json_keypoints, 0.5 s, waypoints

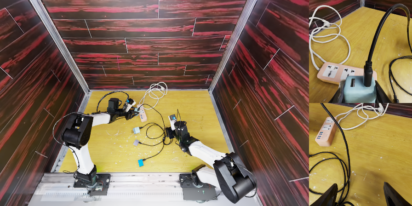R 306 -167 102, 78 28 -56, 35 -94 1, 73. L 431 77 107, 41 -80 -43, -88 -47 5, 41. Camera -128 -64 891, 63 1 -78, 0 -100 -1
{"right": {"points": [213.3, -201.1, 169.8, 290.3, -123.5, 101.9, 322.6, -210.6, 102.5]}, "left": {"points": [381.6, 173.3, 158.7, 404.0, 62.4, 108.3, 457.4, 91.3, 105.2]}}

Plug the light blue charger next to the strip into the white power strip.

{"right": {"points": [248.4, -130.5, 182.0, 331.9, -54.6, 120.4, 360.8, -142.5, 120.7]}, "left": {"points": [402.4, 209.1, 129.8, 436.4, 95.3, 109.7, 455.0, 102.7, 109.1]}}
